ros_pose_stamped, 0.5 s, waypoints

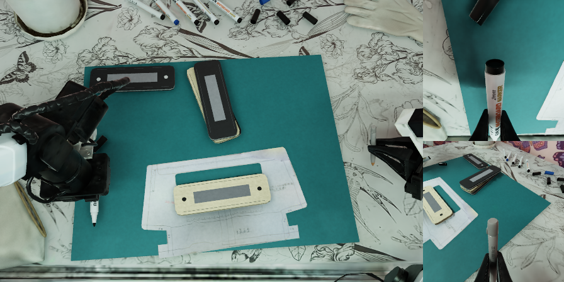R 248 -319 108, 56 68 -47, 77 -63 1, 8. L 222 166 49, 0 -6 -100, 0 -100 6, 12. Camera 23 -24 712, 39 -3 -92, -7 -100 0
right_pose: {position: {x: 0.2481, y: -0.3185, z: 0.1081}, orientation: {x: -0.774, y: -0.368, z: -0.466, w: 0.218}}
right_gripper: {position: 0.0076}
left_pose: {position: {x: 0.2223, y: 0.1661, z: 0.0486}, orientation: {x: 1.000, y: 0.001, z: -0.002, w: 0.030}}
left_gripper: {position: 0.0124}

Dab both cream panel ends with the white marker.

right_pose: {position: {x: 0.2483, y: -0.3187, z: 0.1083}, orientation: {x: -0.774, y: -0.368, z: -0.466, w: 0.218}}
right_gripper: {position: 0.0000}
left_pose: {position: {x: 0.2125, y: 0.1700, z: 0.0181}, orientation: {x: 0.998, y: -0.002, z: -0.067, w: 0.001}}
left_gripper: {position: 0.0000}
